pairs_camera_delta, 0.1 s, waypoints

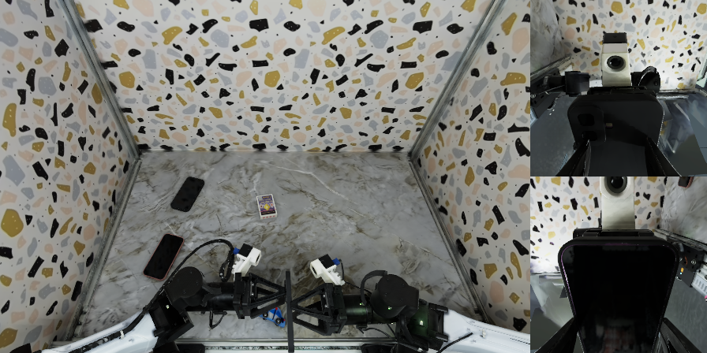R 64 273 598, -100 4 2, 5 66 75, 73. L 28 251 619, 100 -2 -4, -4 -65 -76, 46. Camera 889, 1 -65 -76

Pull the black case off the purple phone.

R: rotation rx=-0.3 ry=-0.3 rz=+0.4 grip=-24 | L: position x=+8 y=+0 z=-1 rotation rx=-0.2 ry=-0.4 rz=+0.2 grip=+1
